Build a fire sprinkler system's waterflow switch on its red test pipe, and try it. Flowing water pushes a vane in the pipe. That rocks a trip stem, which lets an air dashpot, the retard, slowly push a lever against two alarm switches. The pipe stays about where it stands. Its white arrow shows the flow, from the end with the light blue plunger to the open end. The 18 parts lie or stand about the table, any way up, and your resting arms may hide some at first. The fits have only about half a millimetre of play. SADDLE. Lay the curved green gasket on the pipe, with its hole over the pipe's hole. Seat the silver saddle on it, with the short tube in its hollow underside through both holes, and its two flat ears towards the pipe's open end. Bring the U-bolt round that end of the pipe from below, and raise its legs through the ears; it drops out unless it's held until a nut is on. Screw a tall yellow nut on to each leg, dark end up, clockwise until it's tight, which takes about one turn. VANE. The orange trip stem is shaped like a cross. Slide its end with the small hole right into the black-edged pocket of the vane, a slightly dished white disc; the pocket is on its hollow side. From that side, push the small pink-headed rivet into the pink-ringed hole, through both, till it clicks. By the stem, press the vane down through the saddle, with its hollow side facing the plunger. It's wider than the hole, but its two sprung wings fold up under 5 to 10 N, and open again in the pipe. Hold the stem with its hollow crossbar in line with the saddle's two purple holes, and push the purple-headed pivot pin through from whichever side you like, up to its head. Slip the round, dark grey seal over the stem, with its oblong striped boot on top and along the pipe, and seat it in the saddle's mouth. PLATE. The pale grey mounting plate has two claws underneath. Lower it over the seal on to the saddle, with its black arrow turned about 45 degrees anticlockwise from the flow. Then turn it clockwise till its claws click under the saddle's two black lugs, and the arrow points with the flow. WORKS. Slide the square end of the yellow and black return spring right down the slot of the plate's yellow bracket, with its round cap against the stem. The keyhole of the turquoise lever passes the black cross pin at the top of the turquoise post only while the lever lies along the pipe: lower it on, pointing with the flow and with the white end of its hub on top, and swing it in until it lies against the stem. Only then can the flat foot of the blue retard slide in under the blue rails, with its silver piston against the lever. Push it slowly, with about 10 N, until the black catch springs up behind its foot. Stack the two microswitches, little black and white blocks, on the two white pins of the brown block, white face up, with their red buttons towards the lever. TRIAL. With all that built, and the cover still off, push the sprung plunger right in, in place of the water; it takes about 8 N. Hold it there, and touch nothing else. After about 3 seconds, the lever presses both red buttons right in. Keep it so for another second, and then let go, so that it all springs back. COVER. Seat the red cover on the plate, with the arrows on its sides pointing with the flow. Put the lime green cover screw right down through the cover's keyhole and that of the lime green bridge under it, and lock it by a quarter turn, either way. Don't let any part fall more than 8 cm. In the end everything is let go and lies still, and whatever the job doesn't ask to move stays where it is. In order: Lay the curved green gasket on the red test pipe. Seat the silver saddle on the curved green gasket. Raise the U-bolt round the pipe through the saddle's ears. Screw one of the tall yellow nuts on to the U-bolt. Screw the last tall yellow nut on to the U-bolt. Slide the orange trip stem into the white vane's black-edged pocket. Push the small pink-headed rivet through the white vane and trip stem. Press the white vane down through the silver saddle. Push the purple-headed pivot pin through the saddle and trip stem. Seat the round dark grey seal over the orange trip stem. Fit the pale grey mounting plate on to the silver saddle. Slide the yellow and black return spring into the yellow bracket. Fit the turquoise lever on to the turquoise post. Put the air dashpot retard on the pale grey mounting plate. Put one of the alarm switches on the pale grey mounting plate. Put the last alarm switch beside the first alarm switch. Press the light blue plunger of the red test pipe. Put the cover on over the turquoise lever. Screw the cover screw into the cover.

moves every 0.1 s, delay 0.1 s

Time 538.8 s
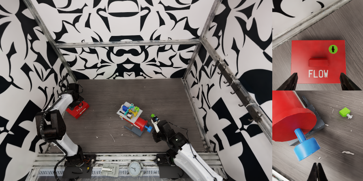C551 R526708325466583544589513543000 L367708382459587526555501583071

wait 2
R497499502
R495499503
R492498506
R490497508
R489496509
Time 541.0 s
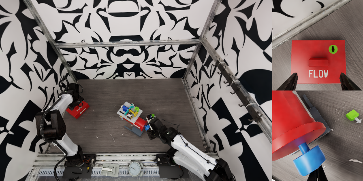C551 R519711329471587541590511542000 L367708382459587526555501583071

R488486509505499506500
R489486509505499506500
R489486509505499506500
R490487509505499505500
R490488509505499505500
R491489508505499505500
R491489508505499505500
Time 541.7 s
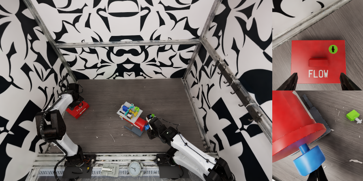C551 R519711329471587540590511542000 L367708382459587526555501583071

R492490507504499504500
R493491506504499504500
R493491506504499504500
R494493504503499503500
R496494503502500502500
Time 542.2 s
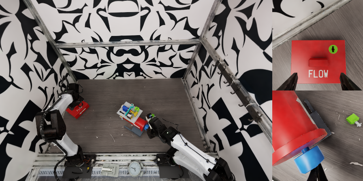C551 R518710330469585542590512542000 L367708382459587526555501583071

R496495502
R497496502
R497497502
R498498501
R498498501
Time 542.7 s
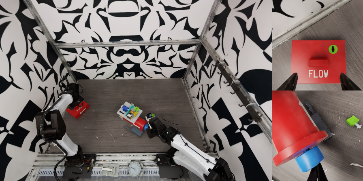C551 R517709331468585543590512543000 L367708382459587526555501583071

R498498501
R498498501
R498498501
R498498501
R498498501
R498498501
R498498501
R498498501
R498498501
R498498501
R498498501
R498498501
R498498501
R498498501
R498498501
R498498501
R498498501
R498498501
R498498501
R498498501
R498498501
R498498501
R498498501
R498498501
R498498501
R498498501
R498498501
R498498501
R498498501
R498498501
R498498501
R498498501
R498498501
R498498501
R498498501
R498498501
R498498501
R498498501
R498498501
R498498501
R498498501
R498498501
R498498501
R498498501
R498498501
R498498501
R498498501
R498498501
R498498501
R498498501
R498498501
R498498501
R498498501
R498498501
R501497500
R503497499501500502500
R506496498
R509498496501501502500
R510502493
R511507490497499498500
R513513487495499496500
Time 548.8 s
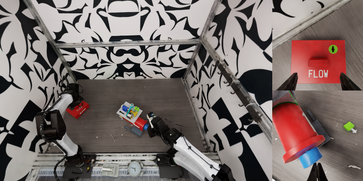C551 R518704332463579549589515542000 L367708382459587526555501583071

R514518485493499495500
R522530478488500490500
R530542473484501485500
R533547470482501484500
R534550468481501483500
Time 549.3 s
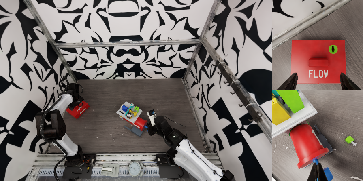C551 R515695335454568557586520547000 L367708382459587526555501583071

R535553466480501482500
R533556466478501481500
R532558466477501481500
R530560467477502481500
R529559468477502481500
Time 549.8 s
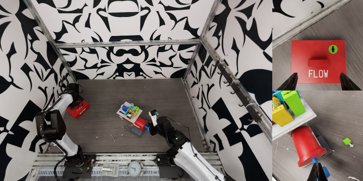C551 R517693335452565559586520548000 L367708382459587526555501583071

R531558467477502481500
R532558467477502481500
R531556467478502482500
R531552467479501484500
R532551466480501484500
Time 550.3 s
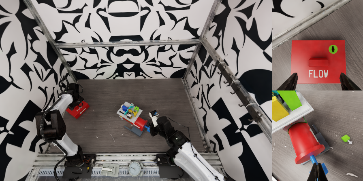C551 R518695334454568558587518547000 L367708382459587526555501583071

R531550465480501484500
R527551465479500485500
R525551466479500485500
R524551468479501485500
R522550468479500485500
